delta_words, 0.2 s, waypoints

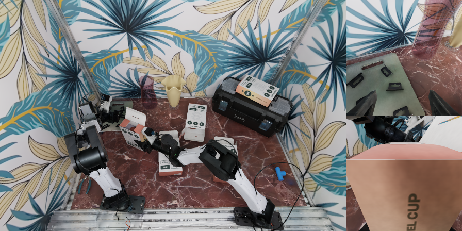R -180 774 457, -89 3 45, 45 1 89, 56. L -330 740 610, 34 46 82, 93 -5 -35, 72. Camera 883, 0 79 61, 100 0 0

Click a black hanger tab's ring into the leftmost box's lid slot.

R close 2 L left 9 down 35 away 28 tipaway 5 ccw 3 tipleft 1 open 1
